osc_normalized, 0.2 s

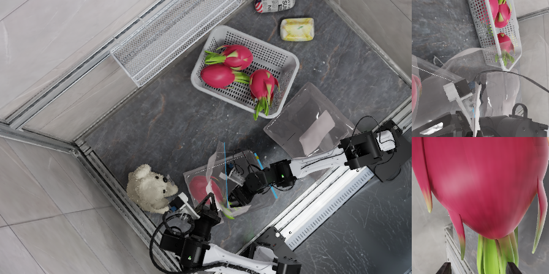R 209 273 71, 8 85 -53, 5 -53 -85, 46. L 270 313 240, 45 -73 -51, -5 -59 81, 2. Camera 305 304 1351, 11 -9 -99, -65 -76 0

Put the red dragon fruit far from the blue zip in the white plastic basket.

[0.000, 0.054, -0.047, 0.003, 0.012, -0.003, 0.02, 0.000, 0.000, 0.000, 0.000, 0.000, 0.000, 1.00]
